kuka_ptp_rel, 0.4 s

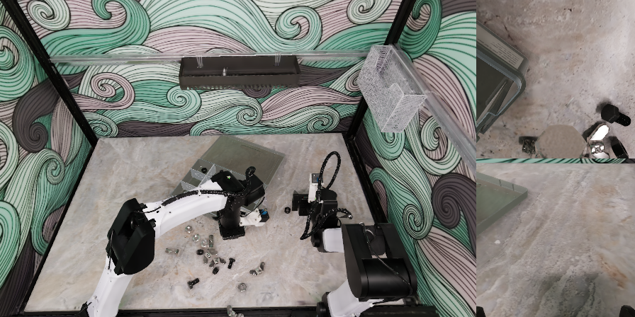R joints 1 90 23 40 1 0, 387 -309 76, 90 -2 -44, -2 -100 1, 93. L joints -54 126 110 -76 0 23, 242 -36 78, -2 3 -100, -98 -22 2, 15. Camera -131 -66 881, 65 0 -76, -2 -100 -2

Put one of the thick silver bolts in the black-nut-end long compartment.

L: PTP_REL {A1 -0.08, A2 0.07, A3 0.16, A4 -0.25, A5 -0.12, A6 -0.08}
L: GRIP(0.0)
